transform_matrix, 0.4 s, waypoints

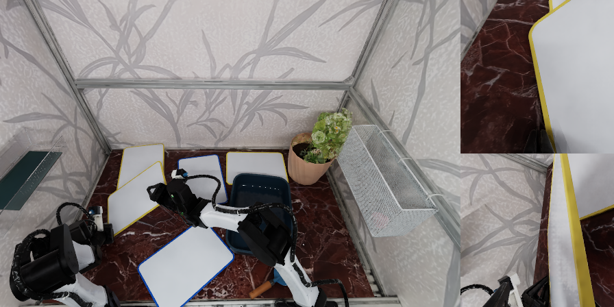R 373 225 153, 53 79 -31, 12 -43 -89, 54. L 309 440 13, 79 17 -59, 17 -98 -5, 0. Camera -121 -34 888, 69 -3 -73, -2 -100 2
right matrix: 0.840 0.124 0.528 0.373 -0.432 -0.434 0.791 0.225 0.327 -0.893 -0.311 0.153; gripper: 0.054
left matrix: 0.588 0.172 0.791 0.309 0.059 -0.984 0.171 0.440 0.807 -0.054 -0.588 0.013; gripper: 0.000

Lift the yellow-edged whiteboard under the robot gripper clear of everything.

right matrix: 0.846 0.108 0.522 0.377 -0.448 -0.386 0.807 0.217 0.288 -0.916 -0.278 0.145; gripper: 0.016
left matrix: 0.617 0.145 0.773 0.304 0.078 -0.989 0.124 0.428 0.783 -0.017 -0.622 0.004
